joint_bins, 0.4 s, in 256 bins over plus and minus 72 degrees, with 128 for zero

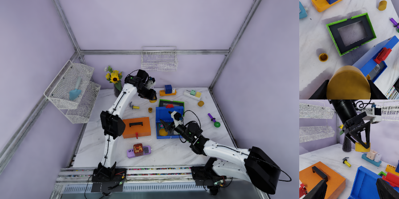R joints 44 65 22 44 2 -4, 270 -47 230, 74 67 0, 67 -74 7, 77. L joints -25 126 137 -75 23 0, 428 32 230, 20 -52 -83, -55 -76 35, 55. Camera -128 63 874, 64 -1 -77, -2 -100 0

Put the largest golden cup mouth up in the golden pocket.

128 129 127 130 128 128 216 132 117 94 142 171 125 113
